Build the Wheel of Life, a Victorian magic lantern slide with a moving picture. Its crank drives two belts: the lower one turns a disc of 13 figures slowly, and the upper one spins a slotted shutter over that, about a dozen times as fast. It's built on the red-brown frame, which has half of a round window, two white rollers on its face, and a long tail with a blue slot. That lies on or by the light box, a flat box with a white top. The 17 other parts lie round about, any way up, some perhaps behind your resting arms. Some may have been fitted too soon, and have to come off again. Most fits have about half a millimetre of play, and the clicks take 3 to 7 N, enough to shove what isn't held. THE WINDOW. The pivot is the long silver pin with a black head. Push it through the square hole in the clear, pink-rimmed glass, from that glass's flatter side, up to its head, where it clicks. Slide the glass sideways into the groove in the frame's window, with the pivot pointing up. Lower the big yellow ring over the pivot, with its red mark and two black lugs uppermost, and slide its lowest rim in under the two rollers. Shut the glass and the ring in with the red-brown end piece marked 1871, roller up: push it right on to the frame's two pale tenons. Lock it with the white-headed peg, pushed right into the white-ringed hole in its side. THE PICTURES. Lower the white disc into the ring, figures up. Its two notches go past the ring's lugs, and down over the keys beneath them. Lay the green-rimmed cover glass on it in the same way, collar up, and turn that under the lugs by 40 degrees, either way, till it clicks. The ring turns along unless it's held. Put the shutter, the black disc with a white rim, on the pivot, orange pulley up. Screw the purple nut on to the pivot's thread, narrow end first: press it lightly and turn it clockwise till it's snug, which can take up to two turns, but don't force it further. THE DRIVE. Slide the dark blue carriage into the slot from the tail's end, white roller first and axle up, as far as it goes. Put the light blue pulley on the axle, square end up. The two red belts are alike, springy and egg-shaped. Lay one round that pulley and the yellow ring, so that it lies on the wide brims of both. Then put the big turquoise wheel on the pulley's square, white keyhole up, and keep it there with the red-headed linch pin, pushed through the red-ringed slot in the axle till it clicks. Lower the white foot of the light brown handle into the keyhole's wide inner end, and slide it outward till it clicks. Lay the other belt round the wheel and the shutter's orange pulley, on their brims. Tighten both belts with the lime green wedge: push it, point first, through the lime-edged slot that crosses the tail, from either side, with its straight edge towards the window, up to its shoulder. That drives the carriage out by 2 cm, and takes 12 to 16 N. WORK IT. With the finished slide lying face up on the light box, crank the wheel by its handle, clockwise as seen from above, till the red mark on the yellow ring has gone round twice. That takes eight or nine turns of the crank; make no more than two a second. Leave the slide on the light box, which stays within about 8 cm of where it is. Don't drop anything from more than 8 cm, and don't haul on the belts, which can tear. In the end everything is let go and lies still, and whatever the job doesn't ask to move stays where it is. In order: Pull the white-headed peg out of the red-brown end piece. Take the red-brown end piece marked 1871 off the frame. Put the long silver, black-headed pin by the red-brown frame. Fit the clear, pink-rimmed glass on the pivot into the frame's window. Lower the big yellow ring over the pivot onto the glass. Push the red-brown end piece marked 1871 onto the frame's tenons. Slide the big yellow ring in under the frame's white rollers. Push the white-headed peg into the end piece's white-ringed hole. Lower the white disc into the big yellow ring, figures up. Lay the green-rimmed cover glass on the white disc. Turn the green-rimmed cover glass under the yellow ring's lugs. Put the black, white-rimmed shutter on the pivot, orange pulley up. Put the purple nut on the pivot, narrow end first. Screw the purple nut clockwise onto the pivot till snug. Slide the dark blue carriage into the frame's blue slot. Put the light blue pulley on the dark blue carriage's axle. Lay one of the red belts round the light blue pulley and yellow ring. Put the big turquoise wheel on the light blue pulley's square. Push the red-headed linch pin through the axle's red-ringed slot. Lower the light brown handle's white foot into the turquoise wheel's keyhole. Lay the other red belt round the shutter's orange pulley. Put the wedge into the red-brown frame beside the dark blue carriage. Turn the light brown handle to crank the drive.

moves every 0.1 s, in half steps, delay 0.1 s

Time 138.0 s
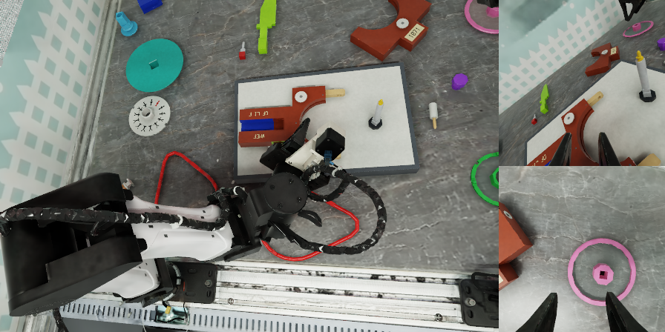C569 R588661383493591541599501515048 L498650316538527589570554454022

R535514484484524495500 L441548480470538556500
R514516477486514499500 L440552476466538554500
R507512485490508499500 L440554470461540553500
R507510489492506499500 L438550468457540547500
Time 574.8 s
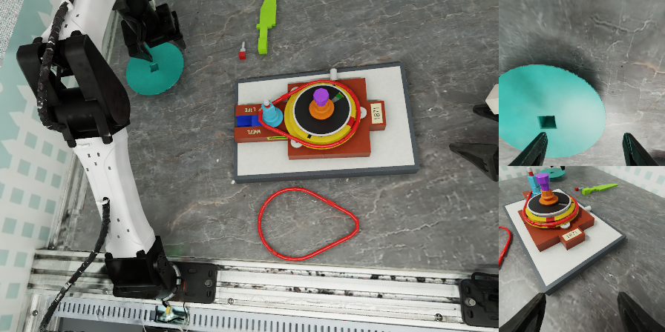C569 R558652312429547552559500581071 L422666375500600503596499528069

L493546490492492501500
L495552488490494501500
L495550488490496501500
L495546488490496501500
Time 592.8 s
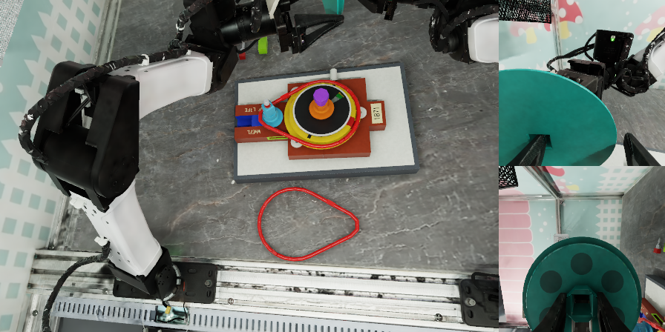C569 R513623371406497533497600501030 L511623357598503519519503402072

L472500494
L474502494
L477504492
L477506490
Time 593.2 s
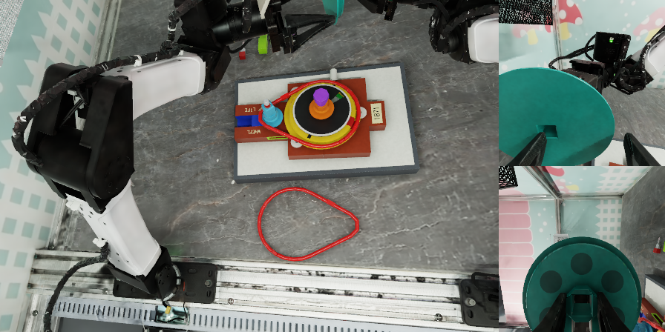C569 R513623370406497533497600500030 L507622357598503519519503402072

R500496498 L473504492
R500496498 L473502492500500502500
R500496498 L475502492
R500494498 L483504491
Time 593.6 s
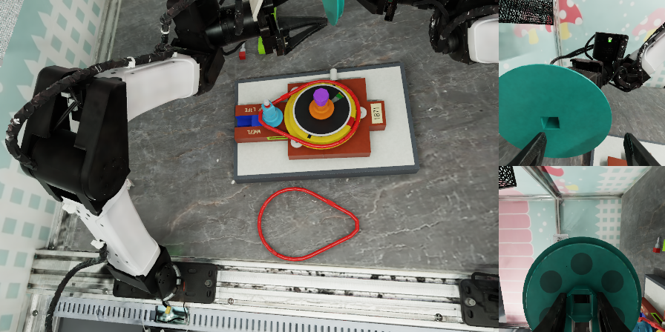C569 R514624370406498533497600500030 L504622357598503519519504402072

R500494500 L489508493
R500494500 L492512495
R500494500 L492512497
R500494498 L494508496
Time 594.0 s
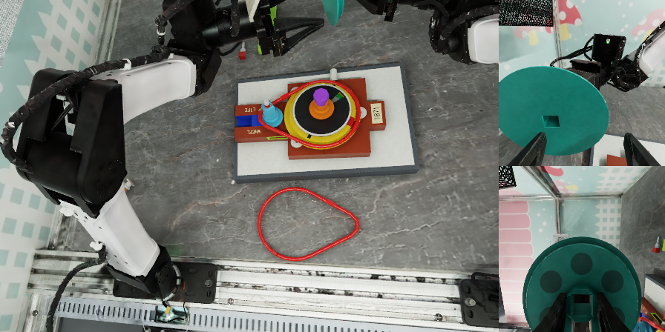C569 R514624370406498533497600500030 L503622356598503519519504402072

R500494500 L496504498
R500494500
R500496500
R500496500 L500504500
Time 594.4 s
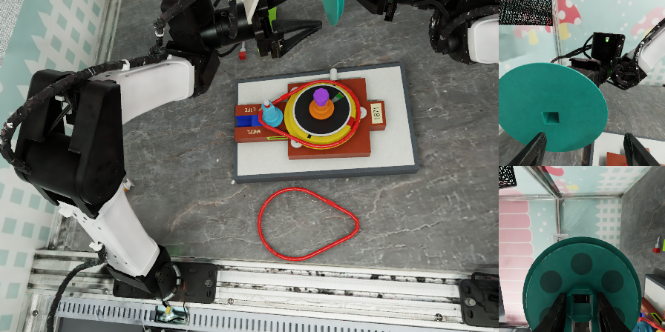C569 R513624370406497533497600500030 L503622356598503519519504402072

R500496500 L500504500
hold
hold
hold
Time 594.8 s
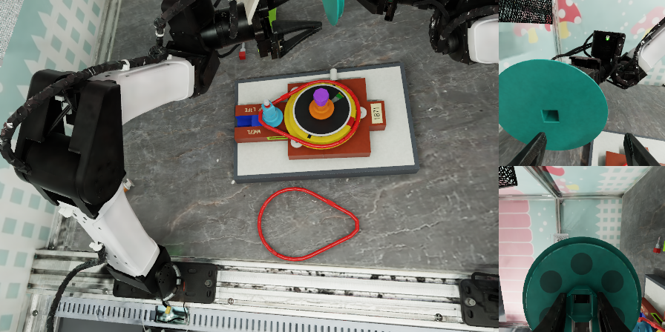C569 R513623370406497533497600501030 L503623356598504519519504402072

hold
R494506494499506490490 L481520487499498508494
R487512487499510482490 L462540473497496516494
R485520481494516474490 L447554461498494524500
R485518485495514478490 L462542473499498520500
R485512481494516474490 L460540469499498520494
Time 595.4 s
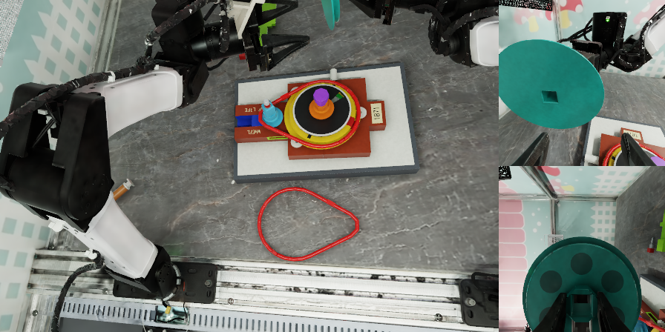C569 R511623367407504537505600503030 L496628351597512522522504402066

R484510477494518470490 L453546461497498520494
R482506469494520464490 L438552450496496522500
R484504473494514470490 L453538461497498518500
R486506471496512468490 L453536461497498516493
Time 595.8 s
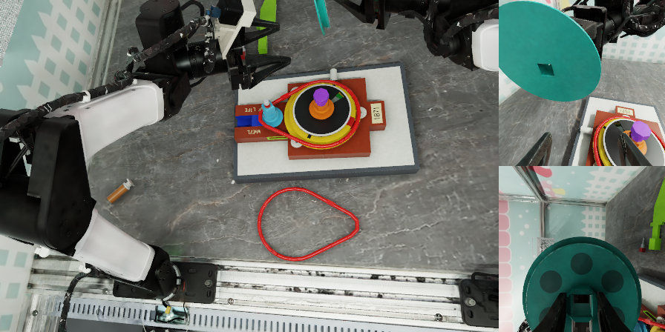C569 R507620363411515543519598503030 L487632345594521525524506403061

R488516471496512464490 L449540457495498516493
R486516469497512460490 L438546450493496519500
R482506465501508460490 L432542450493494519494
R480496465505504460490 L432542448493496517494
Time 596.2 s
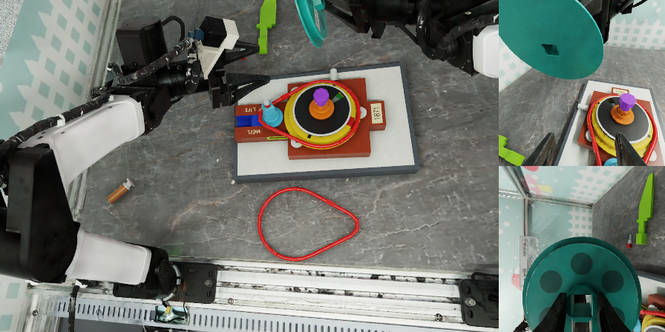C569 R504623358417531546535594501030 L478636339591529529528508404052

R484492471507504459490 L436546448491496517500
R486494473507502461490 L436548448489494515494
R488498473507500461490 L436548444487494513494
R490500473508498463490 L438546446487494511500
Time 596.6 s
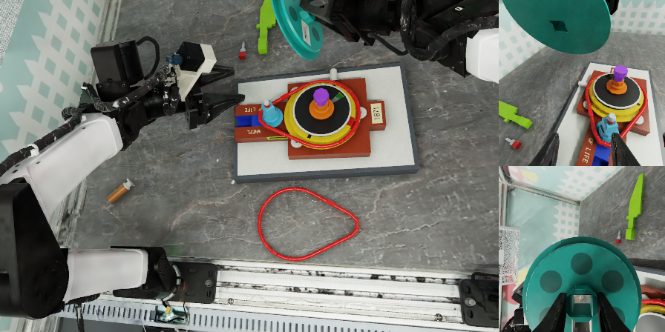C569 R500622353423544547552585506030 L466640332587536534533509406043

R490500475508498463490 L436546448487492509500
R490498473508496465490 L438548446487490509500
R490494475508496467490 L440548444484490507500
R488494473508492465490 L440546444484490505500
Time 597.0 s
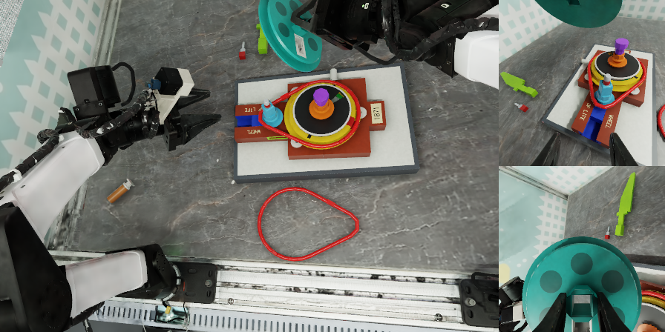C569 R497623349430554546565575510030 L454646326581543541541508409043

R488496473508492463490 L440546444484488503500
R490498477506492468490 L452542447484490501500
R488512475506490464490 L479530457488498499500
R488526473505490458490 L500516474490504497500
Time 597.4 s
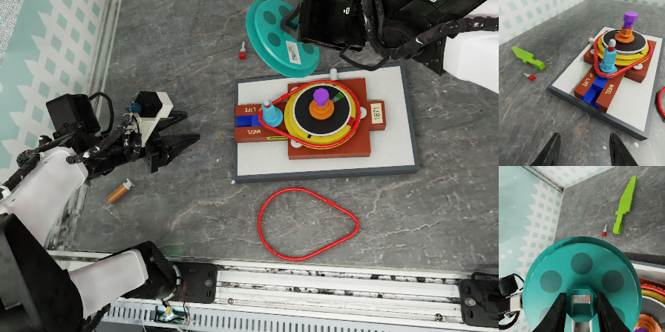C569 R494620344436561546575564519030 L444651320575547546549507413043

R484534473505488452490 L509510483492506497500
R480544473505486450490 L509508487492504495500
R482558475502484448490 L507508489492502495500
R488564477502484446490 L507508491492502495500
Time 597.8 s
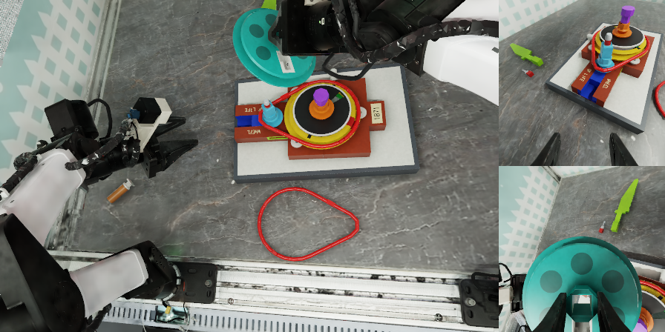C569 R489620339444569545583547530030 L444651319576547545548507413043

R486564477502484448490 L505506492492502495500
R484560477505484450490 L506506494494502494500
R484562477505484452490 L506504496496502494500
R484562477503482452490
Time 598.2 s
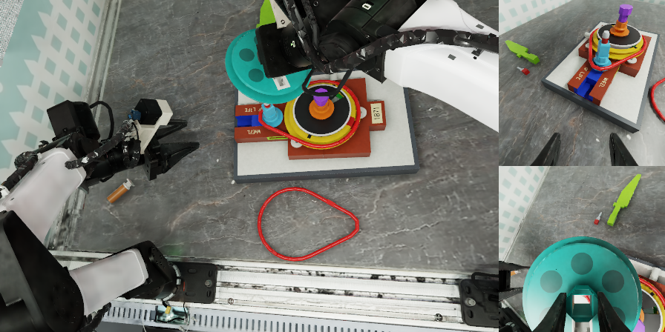C569 R484624335454577544587528541030 L444652318576548543548503412043

R487564479503484454490
R491564483503486458490 L502496500
R497560484501490462490
R503556490500494470490
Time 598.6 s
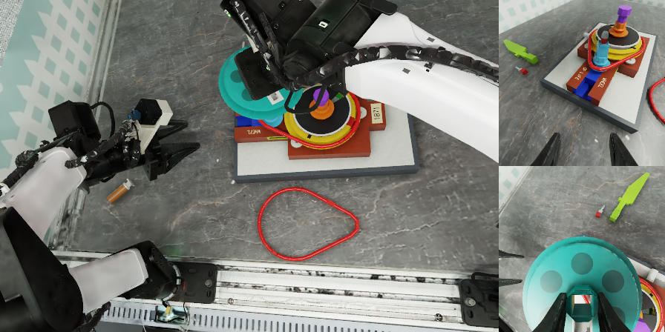C569 R480630331463582543585512551030 L445652318577547543547502412043

R506550496498498476490
R508548497499500478490
R508552495497500480490
R506556494495500480490
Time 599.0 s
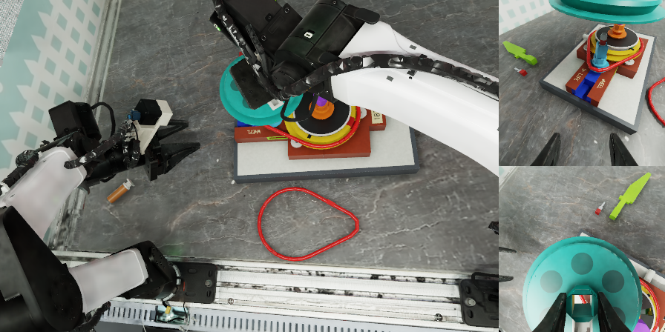C569 R479632331466583544584506553030 L445652318578547543547502412043

R506558494495500480490
R506560496495500480490
R508556495495502482490
R510552497493502484490
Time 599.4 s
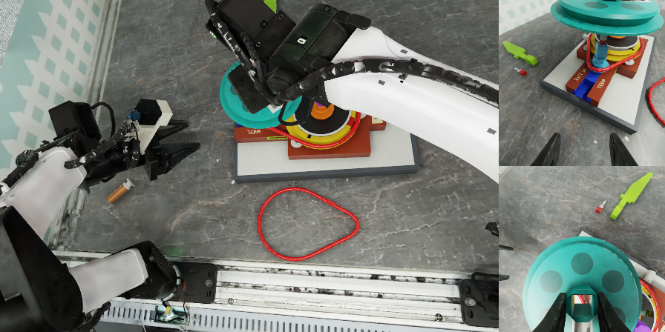C569 R478633330467584544584504555030 L445652318578547543547502412043

R510548497493504486490
R510548497493504486490
R510546497493504486490
R510548497493504486490
R510544497493504486490
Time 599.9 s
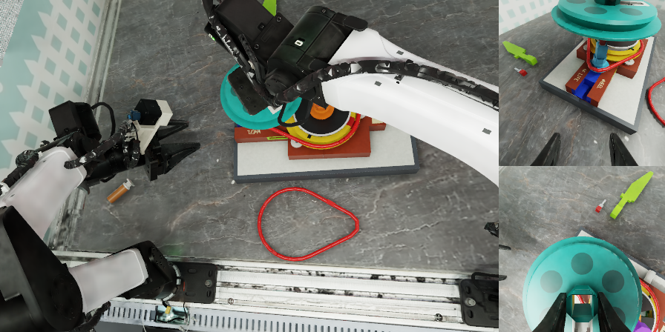C569 R478635330469584544584502555030 L445652318578547543547502412043

R510532495495502490490
R508514493496502494490
R506502496
R502494498
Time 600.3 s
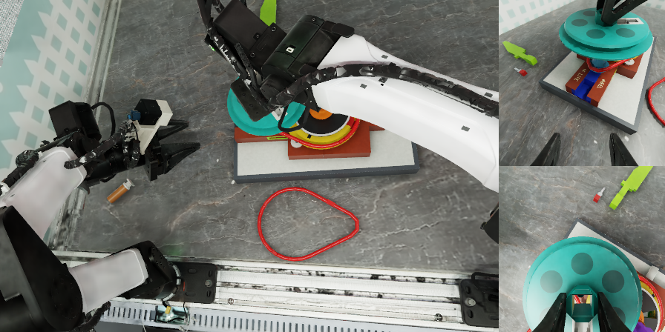C569 R480640330474587542584499554030 L445652318578547543547502412043

R500492500
R500492500
R498492502
R498492502
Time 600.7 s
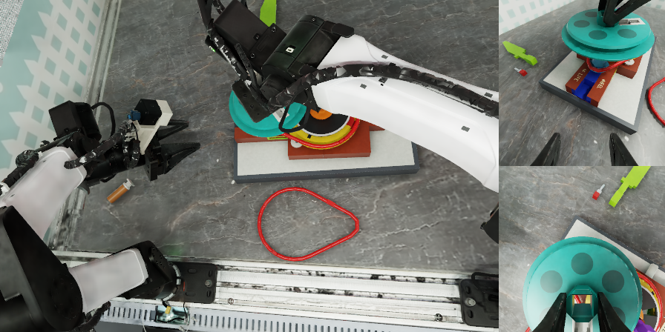C569 R480640329474587541584499554030 L445652318578547543547502412043

R498492502
R498492502
R498492502
R498492502
R498492502
R498492502
R498492502
R498494500
R500496500
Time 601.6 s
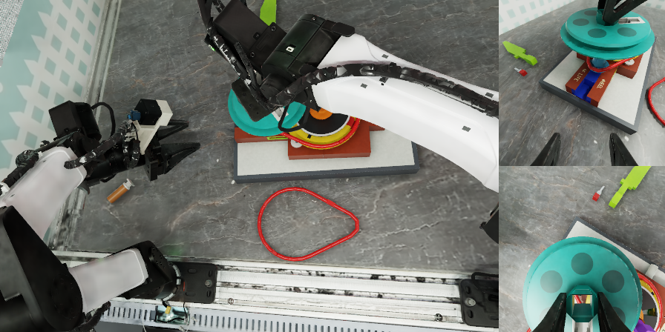C569 R480640330474587542584500554030 L445652318578547543547502412043

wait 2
R498504498
R494508496498500502490
R496510498
R496514498
R496518498
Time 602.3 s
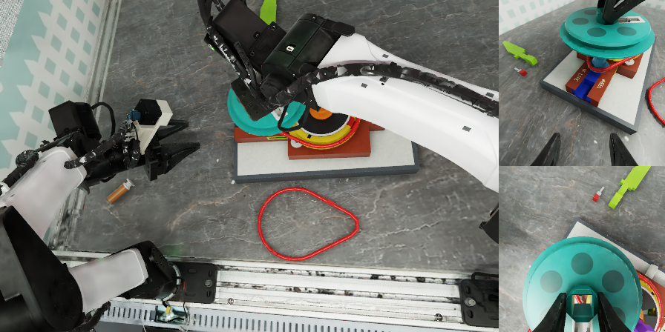C569 R480640330474587542585500553030 L445652318578547543547502412043

R496522498
R498528496
R500532496
R500530496
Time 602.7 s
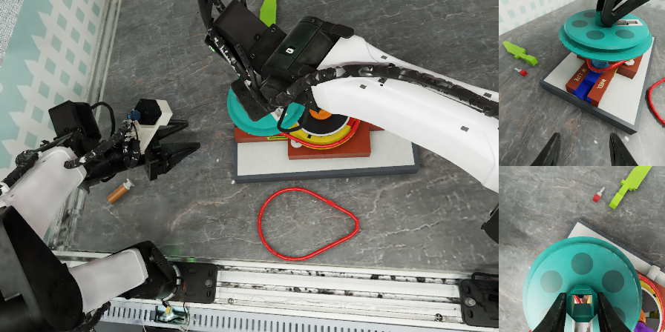C569 R479641330474587542585500553030 L445652318578547543547503412043

R498520496
R496514496
R496510496
R498512496
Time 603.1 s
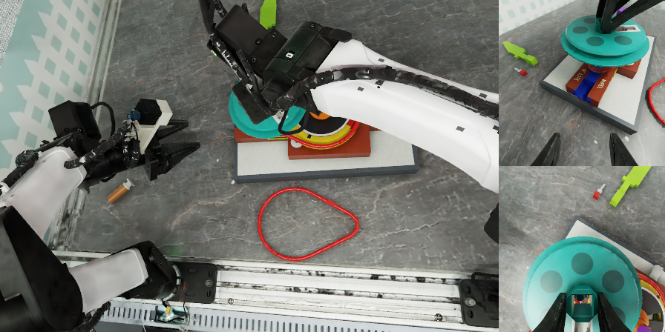C569 R479643330473587542585500553030 L445652318578547543547503412043

R500512496
R500512496
R500510494
R498504496
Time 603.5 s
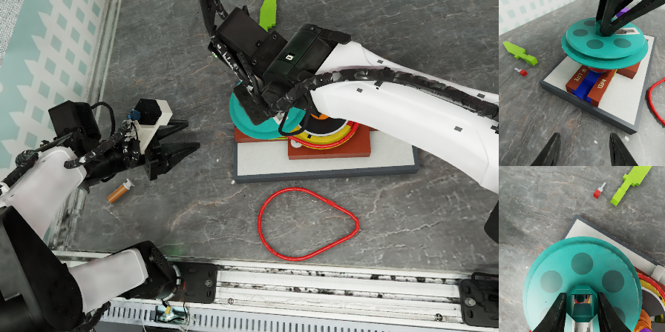C569 R479644330474587541585500553030 L445652318578547543547503412043

hold
R498496498
hold
hold
